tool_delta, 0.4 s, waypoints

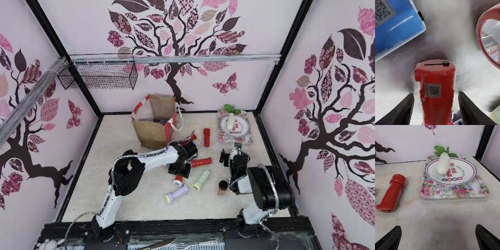R 236 824 493, 7 34 94, 100 3 -8, 93. L -52 893 394, -1 100 0, 96 1 -27, 60. Camera 913, -1 77 64, 100 1 0

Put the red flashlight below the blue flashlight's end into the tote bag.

R500500500 L498500503500499501499
